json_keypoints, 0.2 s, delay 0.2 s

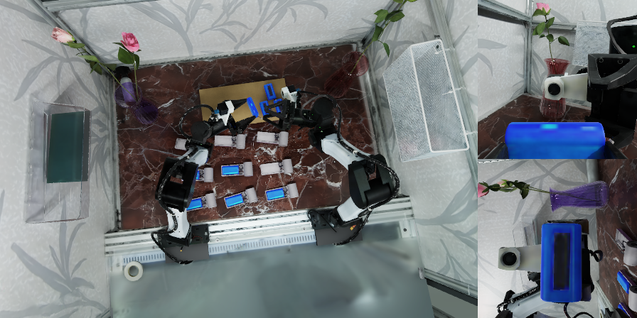R 399 -60 212, 24 97 -6, -10 -3 -99, 71. L 424 4 208, 32 -94 16, -95 -30 11, 68. Camera 108 72 1103, 16 -2 -99, -11 -99 0
{"right": {"points": [370.0, -176.3, 218.8, 403.7, -58.6, 257.1, 394.3, -61.5, 167.0]}, "left": {"points": [386.0, 116.6, 188.7, 382.2, -8.9, 212.5, 465.5, 17.5, 202.6]}}

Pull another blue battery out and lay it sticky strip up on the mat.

{"right": {"points": [385.8, -151.8, 220.0, 419.3, -33.9, 251.1, 411.2, -37.6, 172.1]}, "left": {"points": [386.3, 116.7, 188.8, 388.7, -6.9, 211.8, 459.6, 15.7, 203.4]}}
